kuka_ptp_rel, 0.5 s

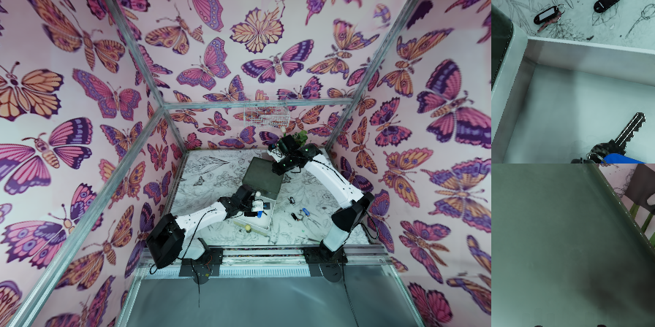R joints 33 101 111 -72 -1 -2, 351 -78 257, 37 28 -89, 57 -82 -2, 32. L joints -47 78 44 -14 17 48, 207 6 116, 22 -68 -70, -93 6 -36, 0. Camera -113 69 877, 63 1 -77, -1 -100 -3

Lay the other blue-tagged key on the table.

R: PTP_REL {A1 0.33, A2 -1.19, A3 -6.44, A4 4.76, A5 -0.25, A6 -0.19}
R: GRIP(30.6)
L: PTP_REL {A1 0.03, A2 -0.06, A3 -0.13, A4 0.09, A5 0.05, A6 0.04}
